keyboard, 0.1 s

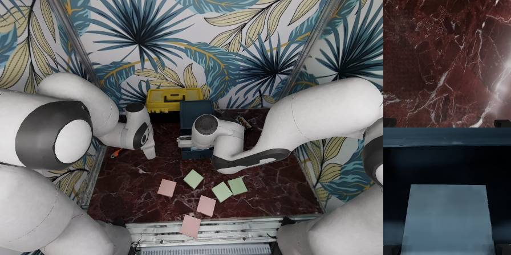R 48 669 436, -1 94 35, 100 -1 5, 76. L -212 747 474, 0 100 0, 39 0 -92, 78. Camera 872, 1 78 63, 100 -1 0

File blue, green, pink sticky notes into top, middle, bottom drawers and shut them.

R> z2
